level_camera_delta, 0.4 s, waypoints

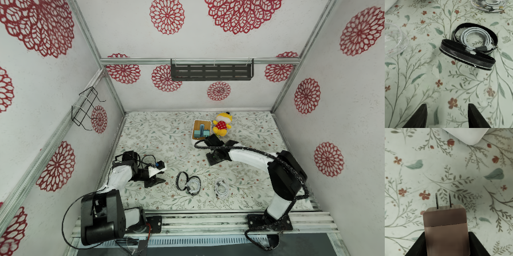R 119 812 449, -11 93 36, 92 -4 40, 40. L -157 796 335, 72 67 20, 27 0 -96, 44. Camera 879, 0 77 64, 100 0 0

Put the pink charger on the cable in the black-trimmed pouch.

R422499374507562498490 L500500500500500500501
